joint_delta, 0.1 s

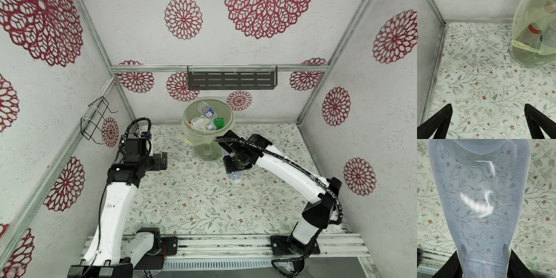R joints 48 101 104 -79 8 35, 267 -42 231, 30 9 -95, 22 -98 -3, 51. L joints -2 61 67 -54 0 -2, 289 298 269, 68 -1 -73, 0 -100 2, 93. Camera -119 64 892, 64 0 -77, -1 -100 -1

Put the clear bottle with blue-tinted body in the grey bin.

R490439561590582390460 L510492488512502517501
